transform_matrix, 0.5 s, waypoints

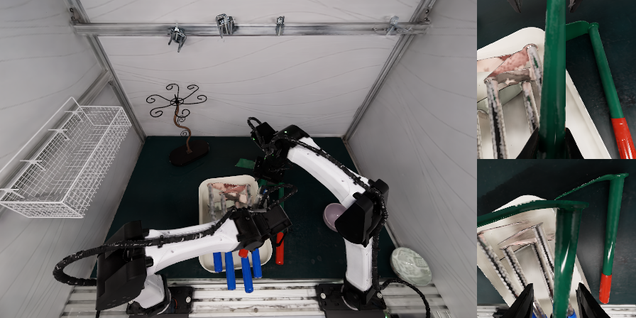R 342 -37 193, 10 17 -98, -27 -94 -20, 43. L 230 -1 153, 66 -10 -74, -32 -94 -16, 23. Camera -58 61 794, 64 -1 -77, -2 -100 0
right matrix: 0.957 -0.274 0.098 0.342 -0.288 -0.942 0.175 -0.037 0.044 -0.196 -0.980 0.193; gripper: 0.043
left matrix: 0.677 -0.316 0.664 0.230 -0.338 -0.936 -0.100 -0.001 0.653 -0.156 -0.741 0.153; gripper: 0.023

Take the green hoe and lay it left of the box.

right matrix: 0.985 -0.166 0.057 0.365 -0.171 -0.980 0.104 -0.127 0.038 -0.112 -0.993 0.138; gripper: 0.044
left matrix: 0.682 -0.301 0.667 0.238 -0.308 -0.945 -0.111 0.048 0.663 -0.130 -0.737 0.157; gripper: 0.008
